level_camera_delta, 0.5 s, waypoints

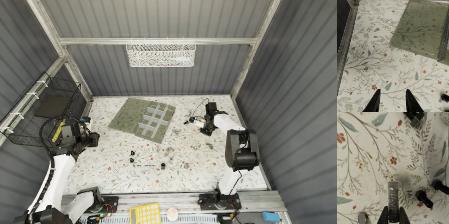R 223 814 516, -7 95 29, 42 -23 88, 15. L -400 705 411, -1 72 70, 100 0 2, 36. Camera 874, 0 77 63, 100 1 0

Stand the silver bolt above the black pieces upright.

R520480547467433410485 L500500500500500500501
